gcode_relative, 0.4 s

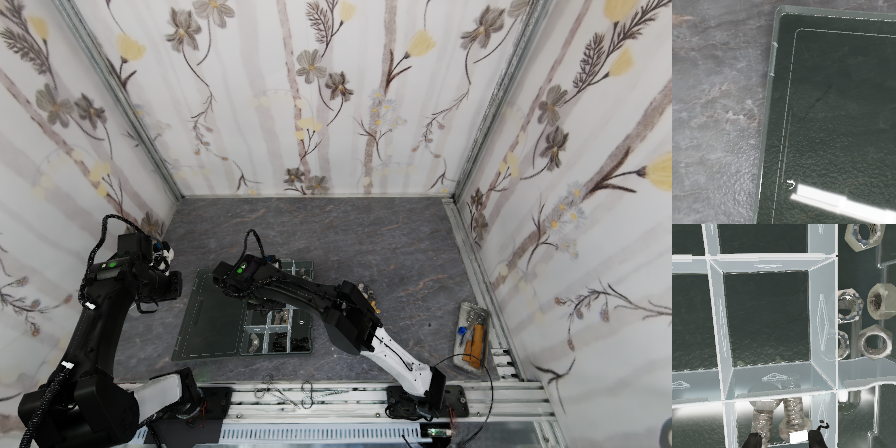R 239 99 92, 27 -13 -96, -1 -99 13, 20. L 238 365 162, 32 5 -95, 16 -99 0, 20. Camera -130 -74 887, 64 0 -77, -1 -100 0

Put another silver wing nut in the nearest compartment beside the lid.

T1 G91 G1 X12.2 Y-38.4 Z16.5 A-1.1 B4.3 C9.5 S19.6
T2 G91 G1 X0.0 Y0.0 Z0.0 A0.0 B0.0 C0.0 S19.9
